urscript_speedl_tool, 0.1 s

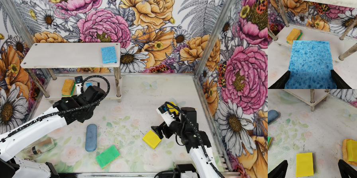R 138 701 373, -53 61 59, 74 -1 67, 93. L -224 603 464, -27 50 83, 95 -2 32, 67. Camera 880, 1 77 64, 100 -1 0

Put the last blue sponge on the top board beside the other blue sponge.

speedl(in_tool([0.000, -0.062, 0.050, 0.38, 0.04, -0.33]), a=5) # right
rq_move(0) # right
speedl(in_tool([0.104, -0.082, -0.042, -0.17, 0.03, 0.14]), a=5) # left
rq_move(108) # left
